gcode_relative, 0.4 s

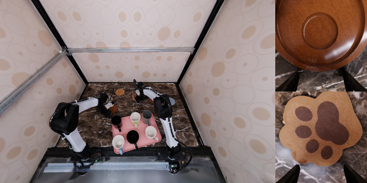R 470 -98 20, 20 11 -97, 49 -87 1, 81. L 314 232 14, 1 -3 -100, -56 -83 2, 78. Camera -61 -58 798, 64 -1 -77, -1 -100 0

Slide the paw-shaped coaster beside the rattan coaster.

T1 G91 G1 X0.2 Y-0.1 Z0.4 A-0.3 B0.2 C0.0 S80.8
T2 G91 G1 X0.0 Y0.0 Z0.5 A0.0 B0.0 C0.0 S77.9
